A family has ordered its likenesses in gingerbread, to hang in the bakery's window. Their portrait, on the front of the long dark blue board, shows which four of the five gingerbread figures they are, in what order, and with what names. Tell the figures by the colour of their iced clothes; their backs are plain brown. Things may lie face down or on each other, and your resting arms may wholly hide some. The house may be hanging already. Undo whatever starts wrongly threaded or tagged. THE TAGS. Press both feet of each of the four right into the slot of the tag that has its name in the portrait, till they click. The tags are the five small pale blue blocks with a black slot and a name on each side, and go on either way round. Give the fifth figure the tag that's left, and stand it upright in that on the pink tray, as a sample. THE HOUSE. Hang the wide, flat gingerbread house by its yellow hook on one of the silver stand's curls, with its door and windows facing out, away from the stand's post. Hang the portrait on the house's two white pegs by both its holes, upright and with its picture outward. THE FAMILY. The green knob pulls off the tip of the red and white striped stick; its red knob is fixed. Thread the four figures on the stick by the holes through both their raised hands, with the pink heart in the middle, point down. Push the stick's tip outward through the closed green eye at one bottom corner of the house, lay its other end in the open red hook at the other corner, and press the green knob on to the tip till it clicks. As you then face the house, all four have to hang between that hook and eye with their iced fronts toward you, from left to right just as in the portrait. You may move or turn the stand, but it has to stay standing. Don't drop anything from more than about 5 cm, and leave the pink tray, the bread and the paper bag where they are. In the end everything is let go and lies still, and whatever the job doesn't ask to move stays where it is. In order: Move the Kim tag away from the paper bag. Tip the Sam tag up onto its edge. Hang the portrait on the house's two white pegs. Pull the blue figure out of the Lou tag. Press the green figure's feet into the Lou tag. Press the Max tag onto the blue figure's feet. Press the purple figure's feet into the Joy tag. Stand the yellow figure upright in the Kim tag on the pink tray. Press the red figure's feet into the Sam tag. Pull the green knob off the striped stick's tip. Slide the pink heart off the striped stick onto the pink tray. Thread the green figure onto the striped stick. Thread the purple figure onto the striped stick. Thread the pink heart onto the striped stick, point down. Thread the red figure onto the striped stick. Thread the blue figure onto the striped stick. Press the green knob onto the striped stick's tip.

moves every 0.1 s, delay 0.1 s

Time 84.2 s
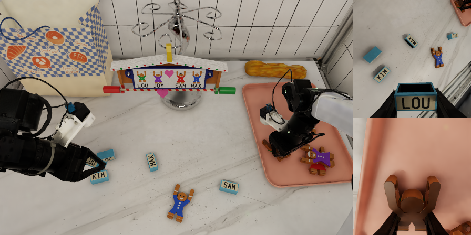C556 R579676339497600502587501550037 L458633311553582523581461456048

R500499500500500500463
R500500500499500500463
R500493500 L503500498499500498490
R500487500 L507499497499500496490
R496475500500500503490 L512498495498500493490
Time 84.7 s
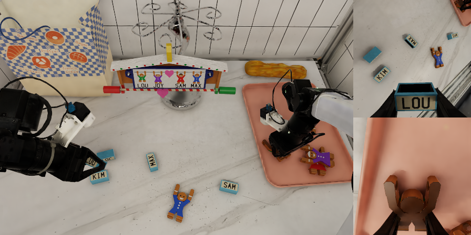C556 R579676339497600501587502550037 L458633311553582523580460456047

R492465498500500505490 L515498493498499491490
R479462493500501512490 L520498489497499487490
R468460489500502519490 L523498486497499485490
R471468489501502517490 L519497489498499488490
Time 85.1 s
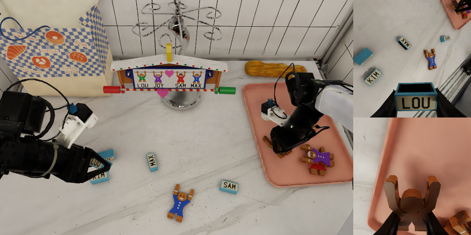C556 R577669338493600499587507549037 L462633309559577522577453458047

R466470488500502520490 L520495491498499487490
R461470488500503523490 L521495491497499486490
R466473491500502520490 L518497492497499488490
R462470490501502522490 L520497491497499487490
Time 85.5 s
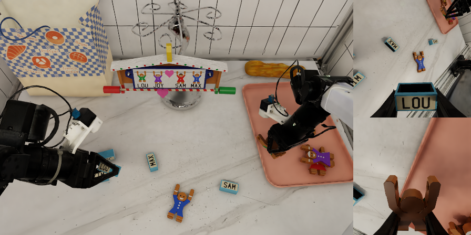C556 R569663335476597497586523546037 L467631306568570521572443460047

R458468488500502524490 L521495491498499486490
R464471490501502521490 L518496492498499488490
R461470488500502522490 L519494492498499487490
R458470485499503524490 L521494493498498485490
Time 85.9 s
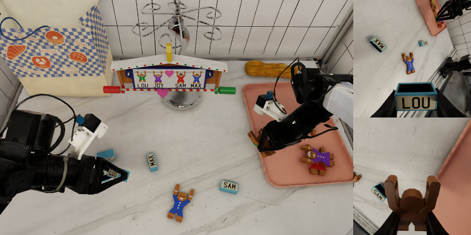C556 R559656332457590498581539544037 L473630303576562520564433462048

R464474486499502521490 L518496493498499488490
R461471485499502523490 L519494493498498487490
R459468486500503525490 L521491494499498485490
R465472487500503522490 L517494494499499487490
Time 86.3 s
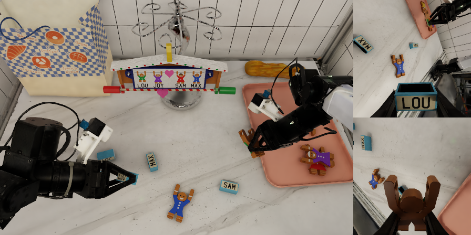C556 R550651328441581496573555540037 L479630300582553519556425465047

R462470488501503524490 L518493495499498487490
R460467491501503526490 L521490496499498485490
R466471493502502522490 L518493495500499488490
R463468492502502524490 L518491496500498486490
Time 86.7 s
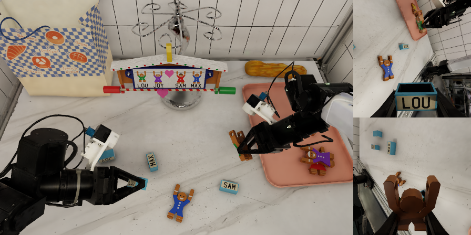C556 R540645324427569496563569536037 L485630297588544518548418469047

R461465491502503526490 L519488497500497485490
R467469492502502523490 L516491497500497487490
R465466492503502525490 L517489497500496487490
R463463493503502527490 L519487499501495485490
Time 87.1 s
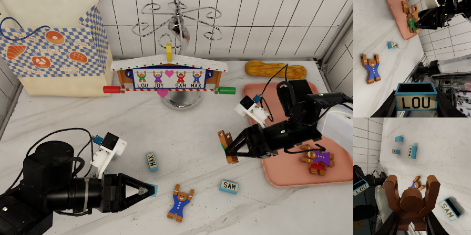C556 R531640321417555497551579533037 L490628295592534517538412472047

R468468493503501523490 L516490500502496488490
R466463494503501524490 L516489501501495486490
R464460495504502526490 L517485502501494484490
R470466494504501523490 L514489501501494487490
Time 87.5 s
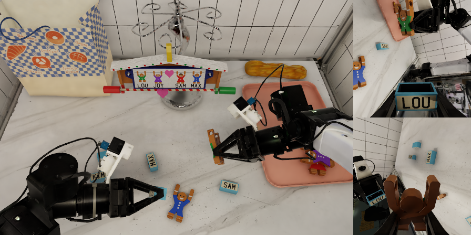C556 R523636317409541498539587529037 L495627292595526516529408474047

R468460494504501525490 L513488503501494487490
R466455497506501527490 L513484506502493486490
R472460497506501523490 L510488506502494489490
R470454496508500524490 L508489507502495490490
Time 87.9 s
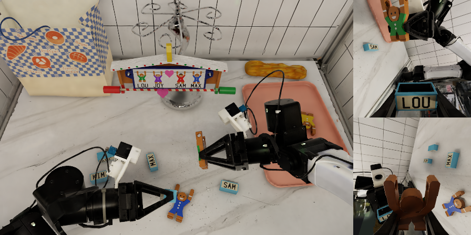C556 R514633314403525501524594523037 L500627291597517517520405477047

R472451496509501524490 L506487509503494490490
R473453495509502524490 L506489507503495490490
R482462498509503518490 L504492504502496492490
R487465500508504516490 L501490509503496494490
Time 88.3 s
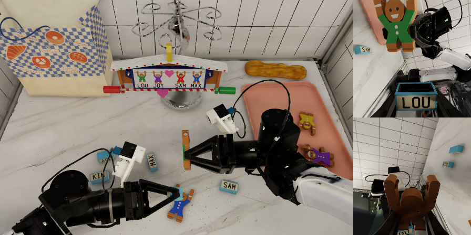C556 R504626311400506500506597522037 L503625292598510519514403478047

R489467500509504515490 L500489512503496495490
R489471498508503514490 L501491513503497496490
R493478498507503511490 L500490511503497496490
R498481499507503509490 L500486512504497495490
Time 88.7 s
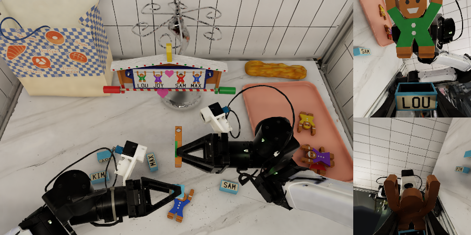C556 R501621310400497502497597522037 L503626294597510520514403480047

R500483500508503507490 L500483512504498495490
R501487499507502505490 L501484513504498495490
R501489499506501504490 L501485513504499496490
R501490498506501504490 L501486511504499496490
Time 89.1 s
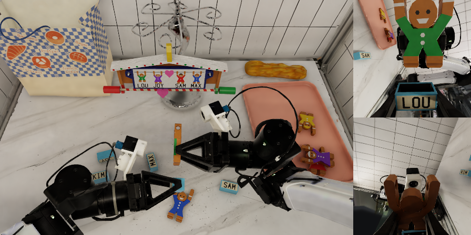C556 R501619311400494503495597524037 L503625296597508521513403480047

R500491499506501503490 L500487510504499496490
R500493499505501503490 L500487507504499496490
R500495499503501502490 L499488505504499497490
R501497500 L499488504504499497490
